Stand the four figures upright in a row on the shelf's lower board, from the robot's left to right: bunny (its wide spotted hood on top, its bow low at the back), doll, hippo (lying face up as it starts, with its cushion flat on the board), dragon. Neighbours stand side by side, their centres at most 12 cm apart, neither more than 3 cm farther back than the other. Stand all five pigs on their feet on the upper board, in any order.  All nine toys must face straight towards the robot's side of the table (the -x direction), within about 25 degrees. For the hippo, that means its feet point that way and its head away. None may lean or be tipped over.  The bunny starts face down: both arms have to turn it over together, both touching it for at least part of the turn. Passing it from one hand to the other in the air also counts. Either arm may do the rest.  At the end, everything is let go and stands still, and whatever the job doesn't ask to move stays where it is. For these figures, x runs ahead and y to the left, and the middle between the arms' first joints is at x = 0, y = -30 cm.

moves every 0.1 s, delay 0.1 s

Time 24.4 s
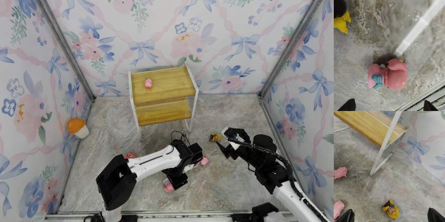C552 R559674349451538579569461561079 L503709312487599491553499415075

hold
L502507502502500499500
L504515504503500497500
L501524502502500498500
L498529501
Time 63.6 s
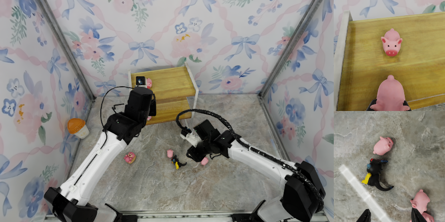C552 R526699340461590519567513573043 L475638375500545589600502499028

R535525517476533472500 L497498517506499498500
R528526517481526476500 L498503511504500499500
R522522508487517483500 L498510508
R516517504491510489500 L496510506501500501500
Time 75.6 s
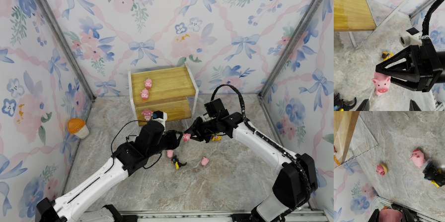C552 R518678354429569515558569456023 L508660344560551561576440475045

R493464508504502511500
R495470506505501509500
R496472505505501507500
R496474505506500507500
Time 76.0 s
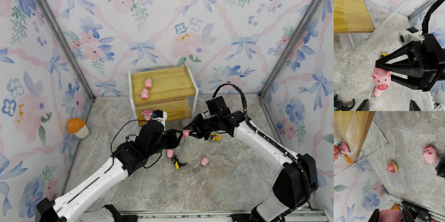C552 R517675355426565516552571453023 L509659344560550562576440475045

R496474505506500506500
R497476505506500506500
R498480503505500504500
R499488501503500503500
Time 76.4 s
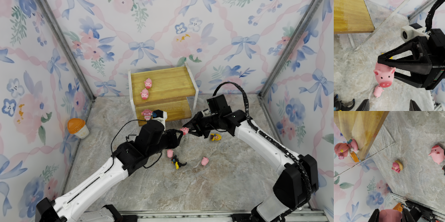C552 R516670356423561518549575455023 L509659344560550562576440475045

R500496500
hold
R500504500
R500504500
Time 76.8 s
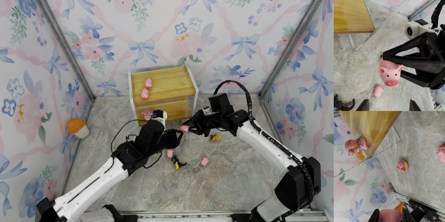C552 R516667357422559519547577457023 L509659344560550562576440475045

R500504500
R500504500
R500504499
R500504499
R500504500
R500504500
R500504499 L501502502500502502500
R500504500 L503504504500503503500
R500504500 L506504508500504504500
R500504499 L507504512500504504500
R500504499 L509504514501503503500
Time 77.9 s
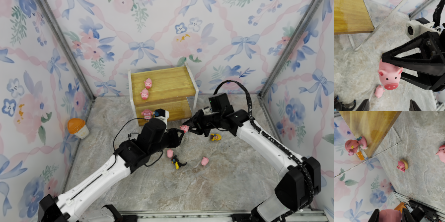C552 R516667357422559519547577457023 L510660346560552561577442474045

R501504500 L510505516
R501503500 L509508515
R501502500 L510507514
R500502500 L508504512
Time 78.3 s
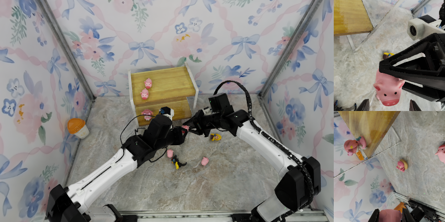C552 R516668357422559519547577457023 L514663349559555559578444473045

L507501510502500498500
L505499508
L504498507
L502496506
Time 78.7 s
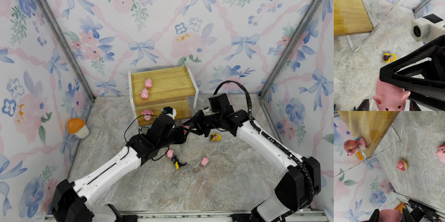C552 R516668357422559519547577457023 L516666351559556558579445473045

L502495505
L501495505502500498495
L501495504502500499495
L500495505502500499493
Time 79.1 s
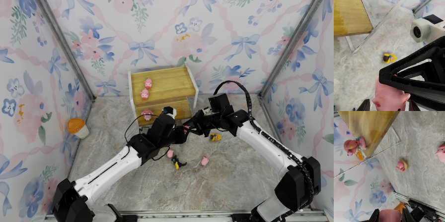C552 R516668357422559519547577457023 L516666352559555558579444473042

L501496503501500499493
L500498502501500499493
L500499501501500499493
L500498501501501499493
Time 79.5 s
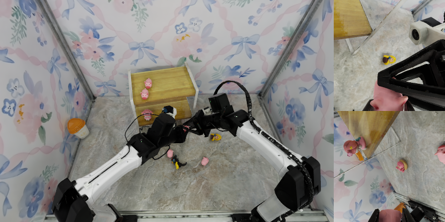C552 R516668357422559519547577457023 L516665353559555559578444473033

L501498500501501499493
L502497499501501499493
L502497499501501499493
L502497499501500499495
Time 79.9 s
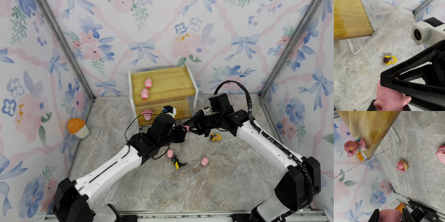C552 R516668357422559520547577457023 L516666353559555559579445473027

L501497500500500498495
L501497500500500498506
L500497500
L502497499
R500501500500500499521 L501497499
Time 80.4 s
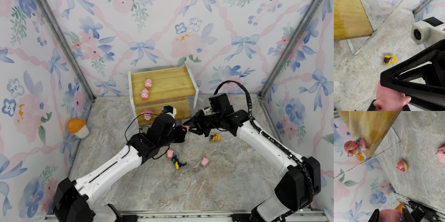C552 R516668357422559520547577457023 L516666353559555559579445472026

R500500500500500500521 L501497500
R501500500500500500513
R501497500 L496504498
R502495499 L495505499499499503500
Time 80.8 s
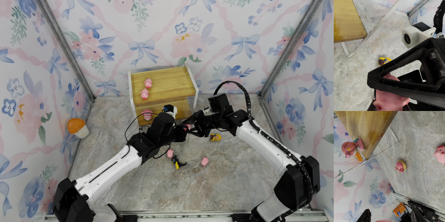C552 R516669357422560519548576456043 L517664353562552559576442471026

R505493498 L495506499499499503500
R514489497501501499500 L496506498499499503500
R523485496500502499500 L496505498499499503500
R538492499496509495500 L490499500502498505500
R549498501492516491500 L484492503505496506500
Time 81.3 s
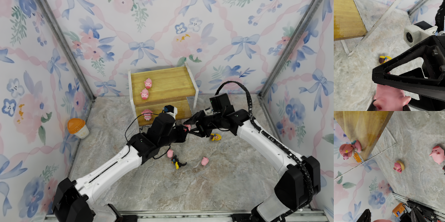C552 R520669357424562519548574453043 L517664352562553558577443471026

R559517506486528485500 L470476506513492511500
R565535511482537480500 L458463508519490516500
R570547515480544477512 L446453509523487523500
R574554517480548476512 L438446511525485528500
